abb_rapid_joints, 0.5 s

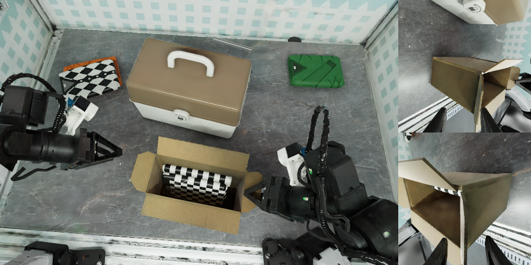R joints 26 37 48 -66 -27 50, 122 -164 212, 27 63 -73, -19 -71 -68, 38. L joints -9 72 65 -67 47 -15, 222 145 227, 8 -75 -66, -4 -66 75, 40. Camera 19 -34 807, 39 -2 -92, -4 -100 1
T_ROB_R: MoveAbsJ [25.7,37.4,48.5,-66.0,-27.2,50.5], vmax, fine, tool0;
T_ROB_R: g_MoveTo 38.1;
T_ROB_L: MoveAbsJ [-9.2,71.6,65.1,-67.0,46.8,-15.3], vmax, fine, tool0;
T_ROB_L: g_MoveTo 39.9;

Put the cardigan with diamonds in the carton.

T_ROB_R: MoveAbsJ [27.4,37.3,47.7,-62.6,-24.3,53.2], vmax, fine, tool0;
T_ROB_R: g_MoveTo 0.0;
T_ROB_L: MoveAbsJ [-0.4,61.4,43.3,-13.0,33.6,-58.6], vmax, fine, tool0;
